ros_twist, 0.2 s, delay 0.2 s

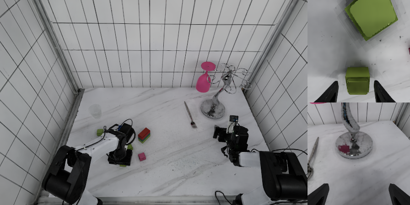R 394 -328 78, 90 -7 -43, -9 -100 -3, 94. L 225 208 25, -1 1 -100, -10 -100 -1, 53. Camera -130 60 897, 65 -1 -76, 0 -100 1

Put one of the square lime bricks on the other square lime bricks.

right_twist: {linear: {x: 0.000, y: 0.000, z: 0.000}, angular: {x: 0.00, y: 0.00, z: 0.00}}
right_gripper: {position: 0.094}
left_twist: {linear: {x: 0.003, y: 0.001, z: -0.003}, angular: {x: 0.00, y: 0.00, z: 0.00}}
left_gripper: {position: 0.053}
